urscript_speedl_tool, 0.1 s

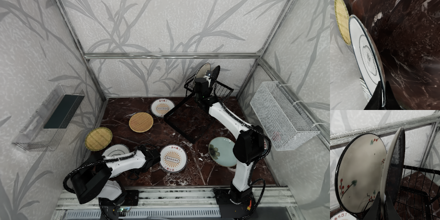R 238 565 673, 32 23 92, 93 12 -36, 7. L -218 822 273, -63 73 27, 70 68 -22, 5. Camera 883, 0 77 64, 100 0 0

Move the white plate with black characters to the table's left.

speedl(in_tool([-0.028, 0.007, 0.007, 0.00, -0.04, -0.04]), a=5) # right
rq_move(254) # right
speedl(in_tool([-0.001, -0.024, -0.026, -0.03, 0.01, -0.02]), a=5) # left
rq_move(255) # left
